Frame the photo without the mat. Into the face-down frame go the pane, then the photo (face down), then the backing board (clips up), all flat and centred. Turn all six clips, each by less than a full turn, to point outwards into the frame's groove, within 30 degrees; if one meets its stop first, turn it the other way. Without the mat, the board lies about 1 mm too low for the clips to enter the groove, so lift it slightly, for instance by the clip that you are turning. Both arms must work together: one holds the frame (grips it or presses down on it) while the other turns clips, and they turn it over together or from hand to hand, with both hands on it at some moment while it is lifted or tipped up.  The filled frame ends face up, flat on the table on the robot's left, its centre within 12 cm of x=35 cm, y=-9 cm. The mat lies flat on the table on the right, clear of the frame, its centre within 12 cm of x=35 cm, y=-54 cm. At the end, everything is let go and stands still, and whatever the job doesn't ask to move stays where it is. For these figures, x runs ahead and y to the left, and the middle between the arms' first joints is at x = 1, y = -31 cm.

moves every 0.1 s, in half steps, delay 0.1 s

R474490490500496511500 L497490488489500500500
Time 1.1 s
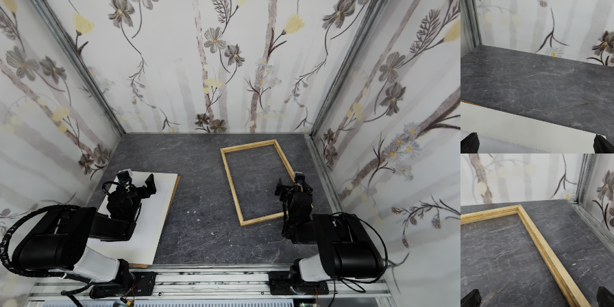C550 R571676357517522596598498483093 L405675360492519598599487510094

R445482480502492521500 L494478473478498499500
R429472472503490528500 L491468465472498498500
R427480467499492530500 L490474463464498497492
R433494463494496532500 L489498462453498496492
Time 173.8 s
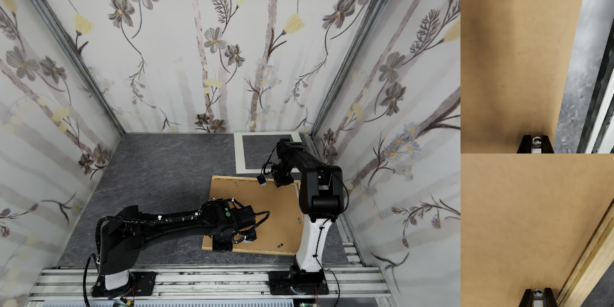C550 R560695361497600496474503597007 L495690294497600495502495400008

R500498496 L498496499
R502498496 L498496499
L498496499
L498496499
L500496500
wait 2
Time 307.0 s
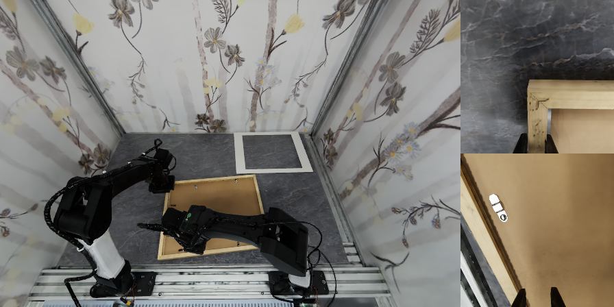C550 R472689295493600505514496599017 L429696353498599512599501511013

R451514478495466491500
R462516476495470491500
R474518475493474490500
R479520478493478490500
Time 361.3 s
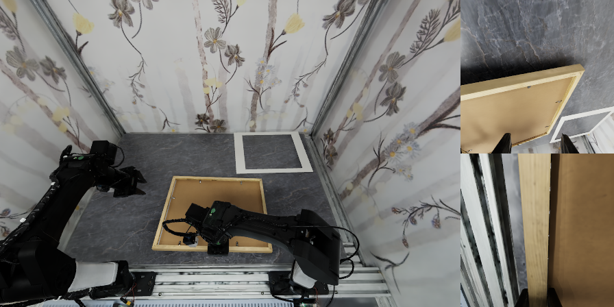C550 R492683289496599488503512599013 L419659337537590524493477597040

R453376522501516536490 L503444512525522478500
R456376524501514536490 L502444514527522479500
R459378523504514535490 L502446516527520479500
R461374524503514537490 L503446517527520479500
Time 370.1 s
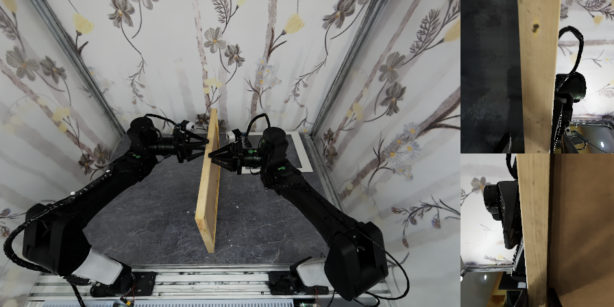C550 R486610337400501500501600498013 L485611349600502502502400503040

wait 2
L498500499
L494500499
L494500499500500500489
L496500500500500500489
L496500500500500500493
R499506497 L496496498
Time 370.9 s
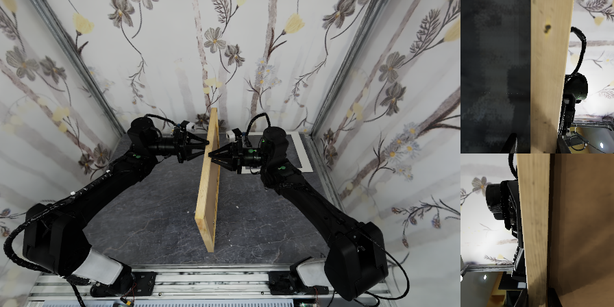C550 R486609337400501500501600499013 L485612349600502502502400504030

R499506497 L496496498
R499506497 L495496498
R499506497 L496498498503500499487
R499506497 L496496498503500499487
R499506497 L496498498501500498491
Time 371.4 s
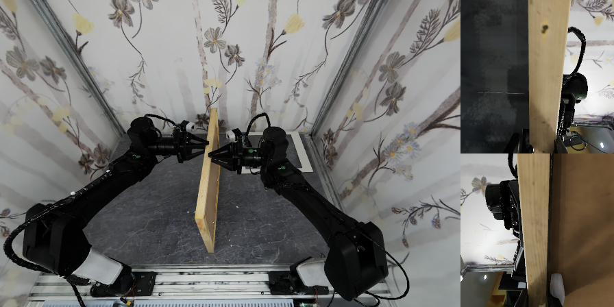C550 R486610337400501500501600498013 L485612349600502502502400503026

R499504497 L496498498500500500492
R498504499 L496498498500500500493
R499504497 L496498498500500500493
R501504498 L498498499500500500477
R501504498
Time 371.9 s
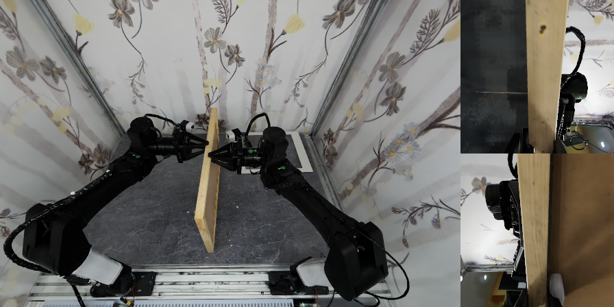C550 R486609337400501500501600498013 L485612349600502502502400502025

R501504498
R501504498
R501504498
R501504498
R501504498
R500504500
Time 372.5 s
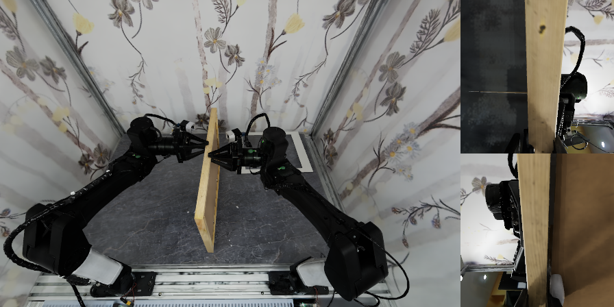C550 R486610337400501500501600499013 L485612349600502502502400502025

hold
hold
hold
hold
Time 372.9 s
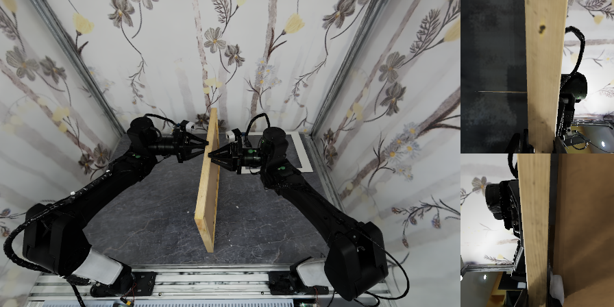C550 R486610337400501500501600499013 L485612349600502502502400502025

hold
hold
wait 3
L498498499500500500514
L498498499500500500507
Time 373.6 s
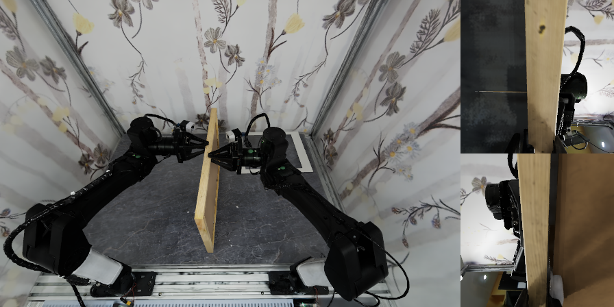C550 R486610337400501500501600499012 L485612349600502502502400502025

L501498498500500500506
R502498505
R502498505
R502498505
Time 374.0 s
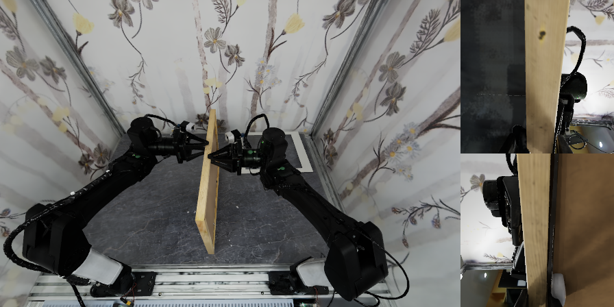C550 R486610336400501498501600498013 L485612349600503501503400504032

R502498505
R502498505 L497496501
R502498505 L495496502
R502498505 L495498502503500499495
R502498505 L496498498503500499495
R500498504 L499496497
R500500504 L499496497
L499496497
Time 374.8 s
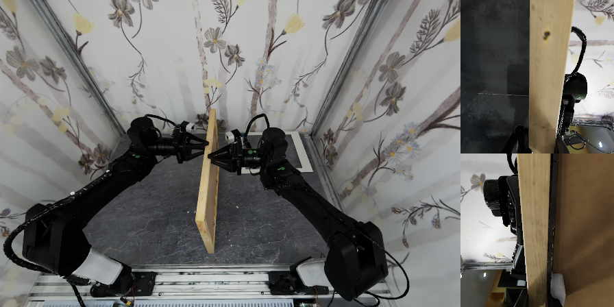C550 R486610336400501498501600499013 L485612349600503501503400505028

L499496497
L499496497503500499487
L499496497503500499487
L499496497503500499476
L499496497503500499476
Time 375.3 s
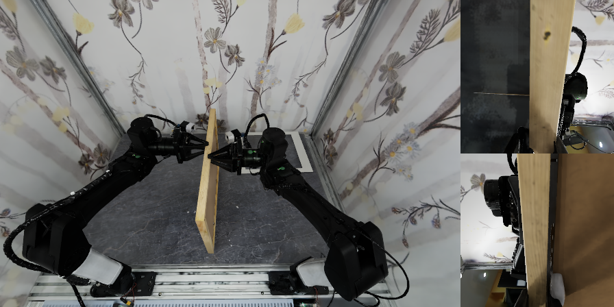C550 R486610336400501498501600499013 L485612349600503501503400504025

L499496497503500499476
L501496498
L501496498
hold
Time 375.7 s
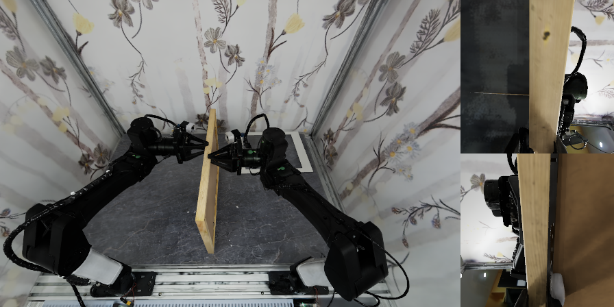C550 R486610336400501498501600499012 L485612349600503501503400504025

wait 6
R500500500498502499514
R502500501498502499511
R502502501498502499521
R502508501496502498511 L500496500
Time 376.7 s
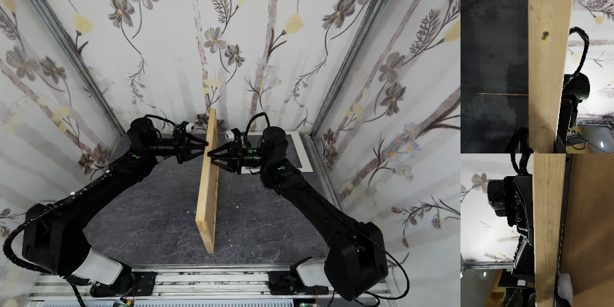C550 R486609336400501498501600500025 L485612349600503502503400503025

R520510500496500498506 L500494500
R539514500 L500492500
R559514500 L500492500
R572514500 L497492501
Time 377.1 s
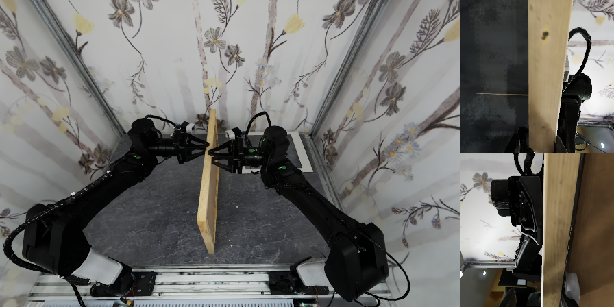C550 R487608336400500498500600500034 L486613349600503502503400503025

R588516509485514495500 L489492504499502502490
R600518521475528491500 L480492511500500504490
R612524535466542487500 L473490521501498512478
R590526519465534486500 L483490519503500519481
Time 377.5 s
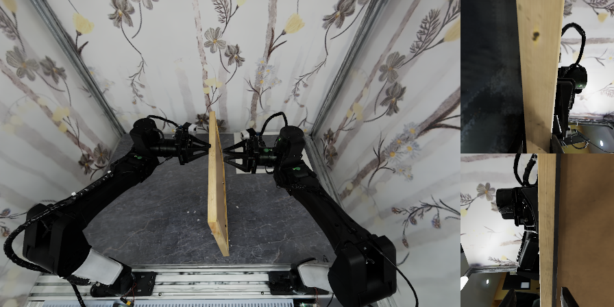C550 R500608339400502507502600494034 L486613349600504501504400504020

R571544512460528486500 L497494512503504528481
R572552521458528486500 L501512512497506536481
R574552527459530484506 L503546512489506543490
R572548526462530483506 L501576512482504549490
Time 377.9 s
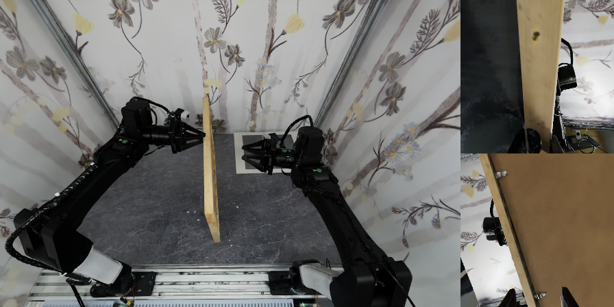C550 R514612344404512526505597476035 L483603352599513505513401495020

R568552524464528482500 L498600504476504553490
R568562529463528481500 L498604490476506553490
R544558520469518486500 L501584478477508540490
R543562522469516486500 L502578470479510537490
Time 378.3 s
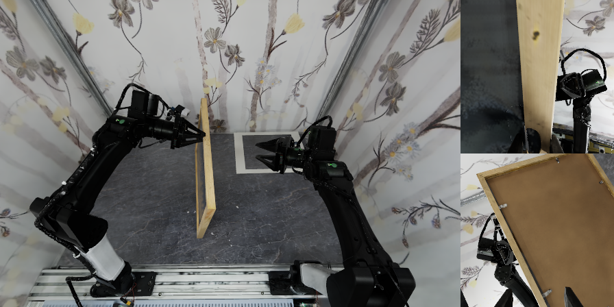C550 R525616349412525541507591460039 L481610357593536508536407498020

R547564523470518484500 L502574470482512536490
R539548520477514487500 L507562475483512528490
R544552524475516487500 L505574480484510530490
R545558527472518483500 L503586479483510534490
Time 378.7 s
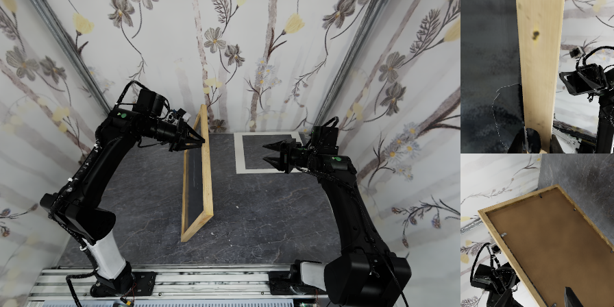C550 R532624354420537546509585447039 L480615355586550508551414499020

R537548525477514487500 L505576480481510529490
R540558527474516484500 L505584480482508531490
R542564528472516483500 L501592478483508534490
R537554525477514487500 L503584479482508529490
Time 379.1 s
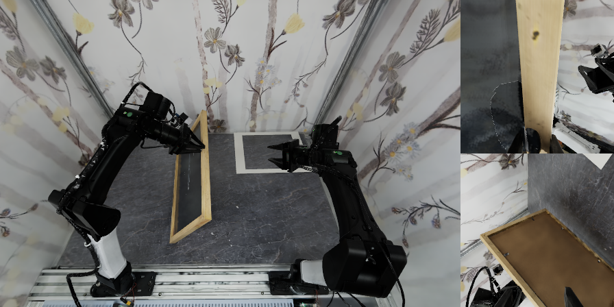C550 R539630358428549550510577437039 L479623355578562507562422499020

R540562529474514484500 L501598478481508533490
R540568529472516483500 L495618482480508539490
R532558526476514485500 L495614482481508537490
R536568527474516484500 L492630483481508542490
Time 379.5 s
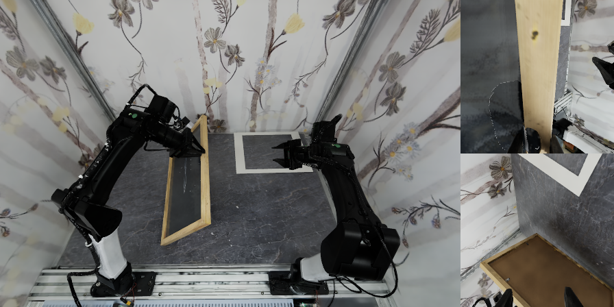C550 R545638364439561550510569428039 L478628354571570507570429500020

R538572528471518482500 L491638487482508545490
R532562527473514486500 L491628487484508541490
R532570527472516485500 L492632488486508542490
R531576525468518483500 L493634490489510543490
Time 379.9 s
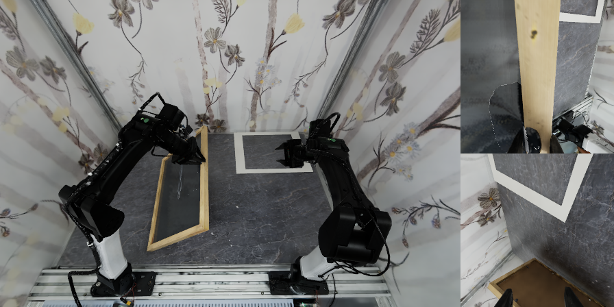C550 R551647369450572548510560421039 L477640354560580505580440504020

R526566520471516487500 L495622491489510539490
R523574521470516484500 L493628492489510543490
R521582522466516483500 L488636492490508546490
R516572518472512485500 L487628490489508543490
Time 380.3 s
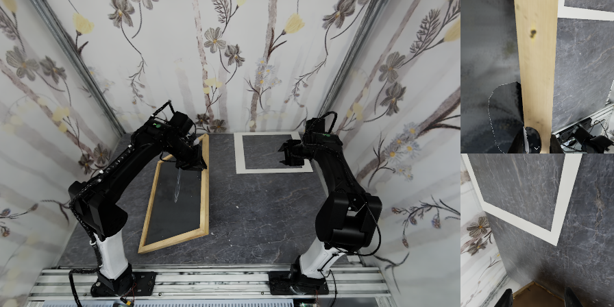C550 R556655374460581544508551414039 L477649353551586504586449504020

R516582518468512483500 L483632488490508546490
R519588515464514482500 L481634489490508546490
R514574513470512484500 L481622485488508541490
R511584509466512483500 L479624484486508542490
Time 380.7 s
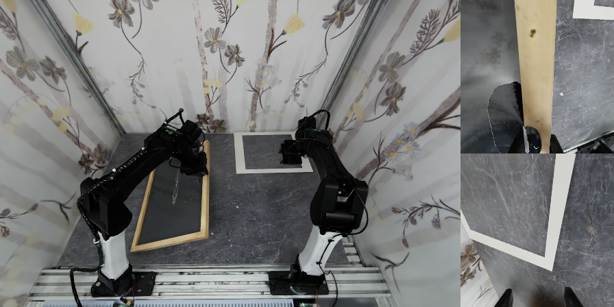C550 R560666380474590535507538408039 L477662354537593505593463503020

R511590505463514481500 L480622482486506542490
R508578506466512483500 L479610479485506537490
R508590501463512481500 L478614475485506539490
R508594493461512480500 L477612472483506538490
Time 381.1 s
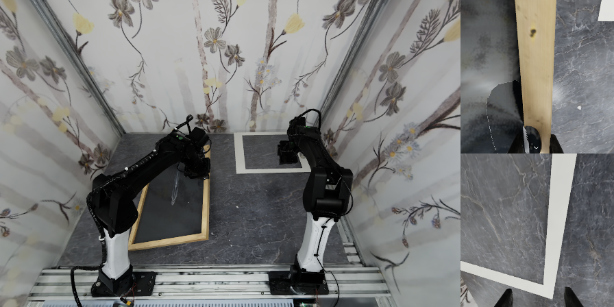C550 R562676385485595526505527404039 L477671355527596506596473503020

R506582492464512482500 L476606471484506536490
R503578484465510484500 L475612469483506538490
R501564478468508488500 L472610465481506537490
R501554478472506489500 L472608465481504537490
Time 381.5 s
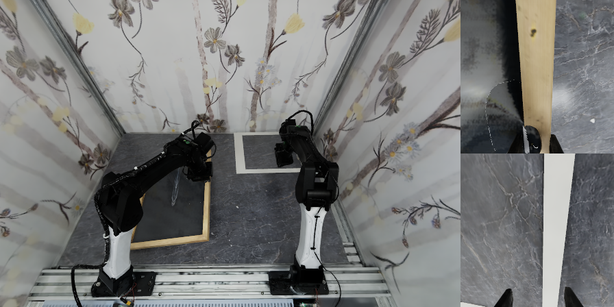C550 R563686388496599515503515401039 L478678356520598507598480503020

R500544476476504494500 L470594465481506533490
R498536471479504497500 L469588462479506532490
R496528470482502501500 L470584460480506530490
R494526473484502502500 L471586458480506530490
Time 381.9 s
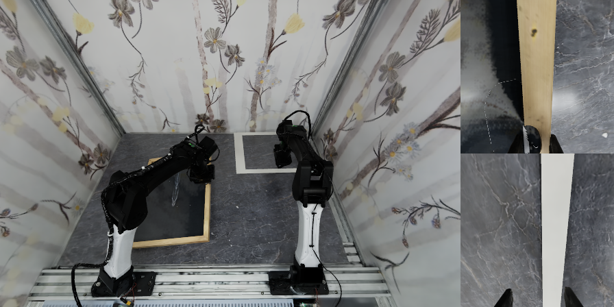C550 R564689389500599511502511401039 L478683357515599507599485503020

R494526475484502502500 L471586456478506530490
R494526475484502502500 L471586456478506530490
R495524478487500501500 L469580457478506530490
R495518482490500502500 L469578457478506530490
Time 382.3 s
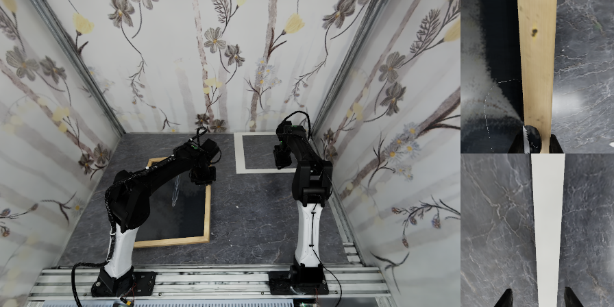C550 R564690388500600509501509400039 L478686357512599508599488503020

R496508489 L470578456477506527490
R499506493 L470574454477506527490
R498506495 L470570454478506525490
R499506497 L470566454476506524490
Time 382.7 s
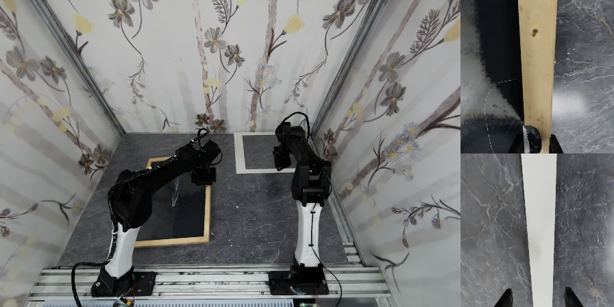C550 R564691386500600506501506400039 L477689357509599508600491504020

R499504497 L470564454476506524490
R499506497 L470564454477506522490
R497506497 L472564455477506522490
R499504497 L472556455478506521490
L477540459480504515490
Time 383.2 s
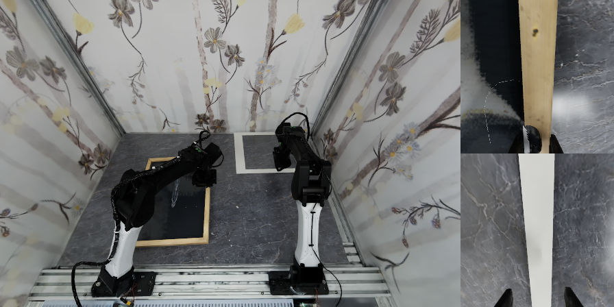C550 R563692386500600505501505400039 L477693357504600507600496503020

L482520463482502510490
L485508469485500504490
L487506470485500504490
L487506470485500504490
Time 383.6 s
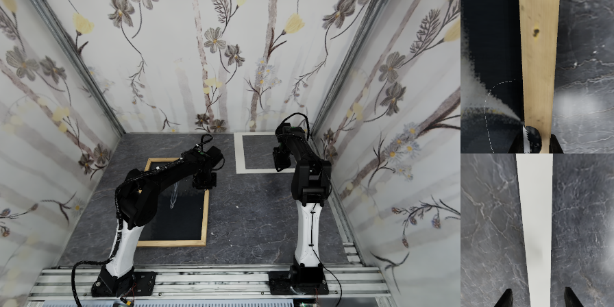C550 R563692386499600505501505400039 L476696356501600505600499502020

R500512504498500499500 L487506470485500504522
R500524511496500498500 L487504470485500504522
R500532509494500499500 L487504470487500505519
R500528509495500498500 L491504485494498504500
R500518504496500498500 L496476500505498498500
